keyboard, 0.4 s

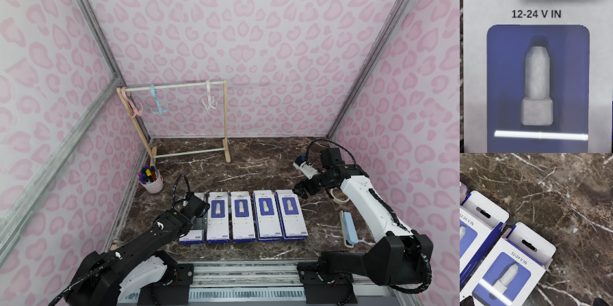R 310 707 415, -28 89 36, 80 1 60, 97. L -164 824 309, -4 91 41, 100 2 6, 89. Camera 876, 0 77 64, 100 0 0

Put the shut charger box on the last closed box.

L> x2
